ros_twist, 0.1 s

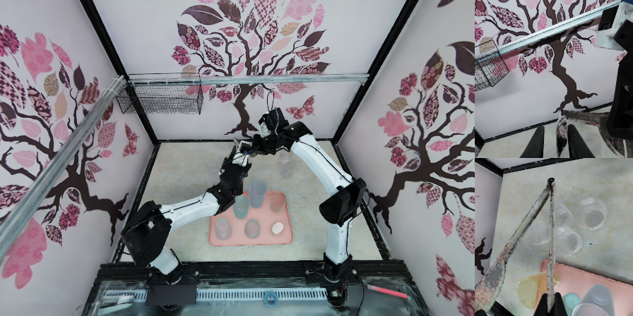R 413 -14 290, 38 52 -76, 18 -85 -50, 5. L 387 50 321, 100 -6 4, -4 -95 -32, 22. Camera -138 47 896, 64 0 -77, -1 -100 -1

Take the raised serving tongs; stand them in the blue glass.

right_twist: {linear: {x: 0.000, y: 0.000, z: 0.000}, angular: {x: 0.00, y: 0.00, z: 0.00}}
right_gripper: {position: 0.000}
left_twist: {linear: {x: 0.000, y: 0.003, z: 0.000}, angular: {x: 0.00, y: 0.00, z: 0.00}}
left_gripper: {position: 0.017}
